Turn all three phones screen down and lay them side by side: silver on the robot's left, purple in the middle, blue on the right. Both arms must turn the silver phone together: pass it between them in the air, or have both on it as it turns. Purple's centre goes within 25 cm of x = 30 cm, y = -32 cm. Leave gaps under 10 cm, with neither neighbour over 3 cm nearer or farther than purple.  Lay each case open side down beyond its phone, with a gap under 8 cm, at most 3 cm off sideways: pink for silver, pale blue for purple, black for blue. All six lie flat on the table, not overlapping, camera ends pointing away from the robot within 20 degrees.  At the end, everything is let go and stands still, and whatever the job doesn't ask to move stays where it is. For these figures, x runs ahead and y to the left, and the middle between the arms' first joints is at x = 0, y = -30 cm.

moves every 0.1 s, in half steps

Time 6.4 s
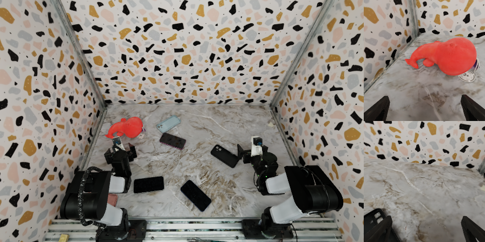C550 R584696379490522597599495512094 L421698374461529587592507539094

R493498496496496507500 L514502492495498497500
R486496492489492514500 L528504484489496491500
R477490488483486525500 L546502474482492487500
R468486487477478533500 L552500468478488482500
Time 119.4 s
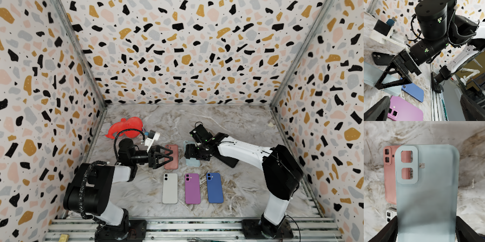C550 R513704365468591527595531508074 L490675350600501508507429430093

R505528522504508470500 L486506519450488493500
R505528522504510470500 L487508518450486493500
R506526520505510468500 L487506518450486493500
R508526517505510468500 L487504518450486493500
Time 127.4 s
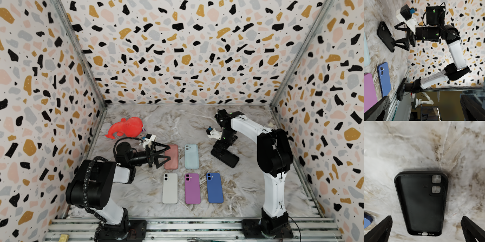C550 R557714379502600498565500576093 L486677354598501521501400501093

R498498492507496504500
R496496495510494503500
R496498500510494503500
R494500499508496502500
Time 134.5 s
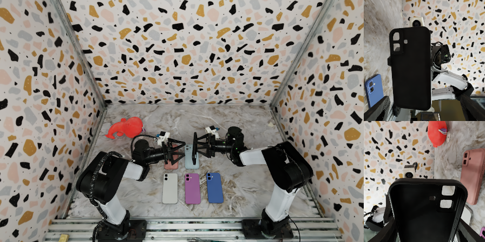C550 R514685369401513511513599496074 L503678359597502525501400501093

R479442492501470529500
R485446493507478523500
R489454491511484516500
R494462491514492511500
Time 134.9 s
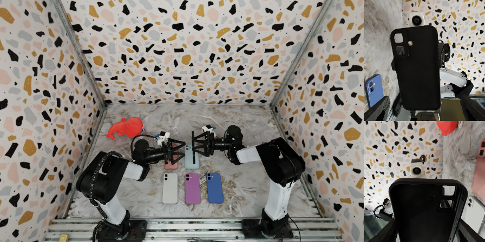C550 R512682368400505501505600492074 L503678359597502525501400501093

R495468497515496509500
R495472501515498509500
R496474502516498508500
R496478502515498507500
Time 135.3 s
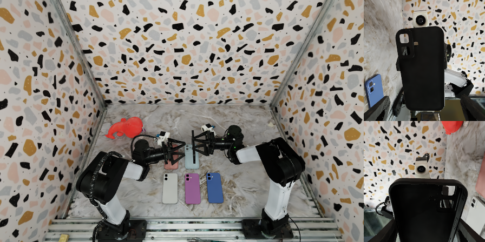C550 R512680368400503499503600495074 L503678359597502525501400501093

R498484503511500505500
R499490502505500503500
hold
hold
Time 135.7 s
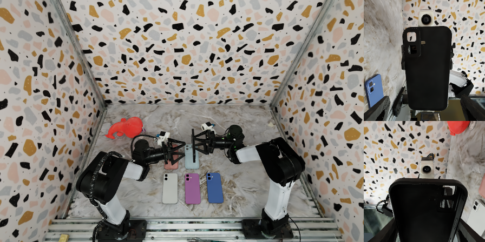C550 R512678368400501499501600499074 L503678359597502525501400501093

hold
hold
L516496500
L529494502501496498500
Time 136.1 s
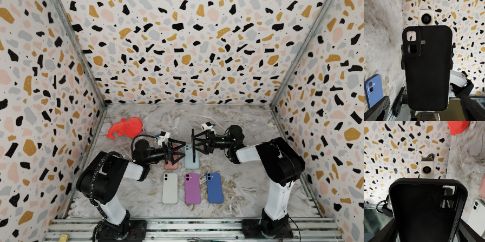C550 R512678368400501499501600499074 L504677359597501525501400501093

L534492502
L529494506501492498500
L523496512498488499500
L520498512498488499500
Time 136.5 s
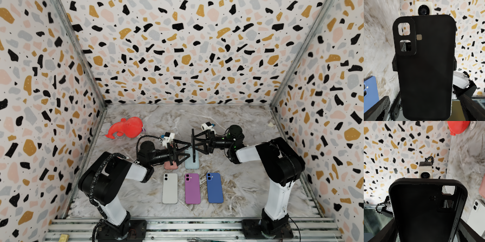C550 R512678368400501499501600499074 L510677358597501526501400500093

L518498513498488499500
L515500514498488499500
L516500512498488499500
L517500510498488499500
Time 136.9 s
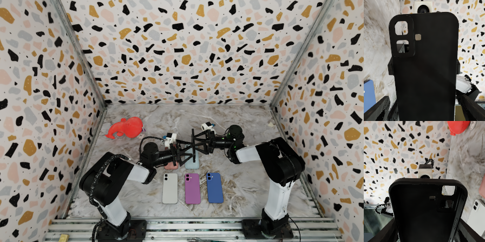C550 R512678368400501499501600499074 L513677358595501530501400500093

L510500511498490499500
L504500512498492499500
L500500512
L499500509
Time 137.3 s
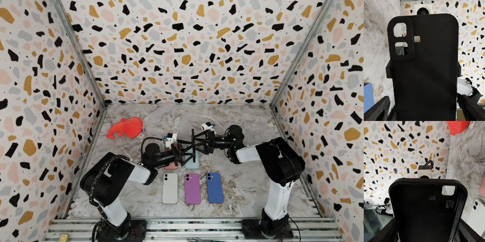C550 R512678368400501499501600499074 L514677359594501533501400500093

L501500505
L501500505
hold
hold
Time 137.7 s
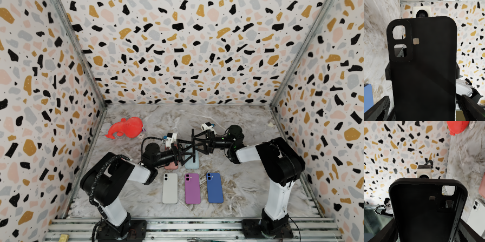C550 R512678368400501499501600498074 L514676359594501534501400500093

hold
hold
hold
hold
hold
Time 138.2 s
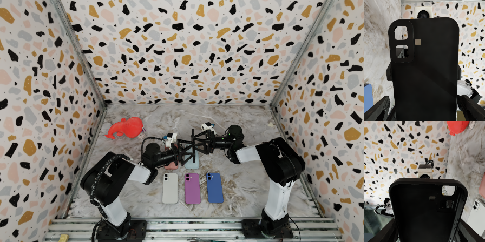C550 R512678368400501499501600498074 L514677359594501534501400501093

L500500500500502500474
L500500500500502500474
L498500499500500500487
L498498499502500501493
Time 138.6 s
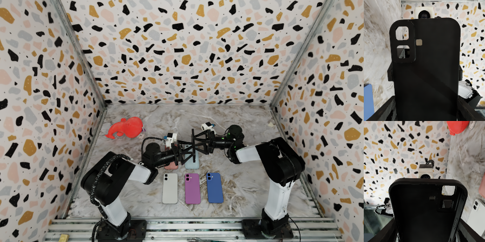C550 R512678368400501499501600498074 L514677359594501534501400501075

L498498499502500501493
L498498499502500501493
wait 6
R498502499502500501521
R498502499502500501521
R500502500500500500513
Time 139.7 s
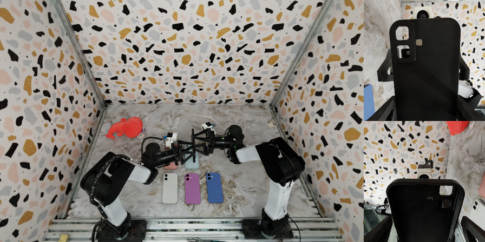C550 R512678368400501499501600498093 L514677359594501534501400500075

hold
hold
hold
R513498498503498499500 L493502500498504499490
R526500499503494499500 L484502500498508499490
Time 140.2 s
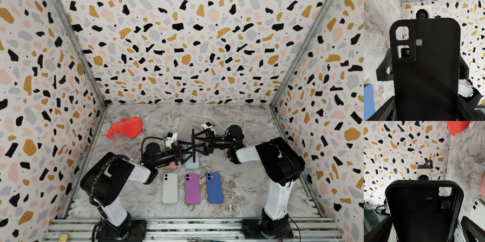C550 R512678368400501499501600498093 L513677359594501533502400500074

R542500497503494499500 L492508502498506508504
R553498497 L502514504499504518500
R561498500500500500500 L518520504499502532490
R562498498500504500500 L525526508499500544490
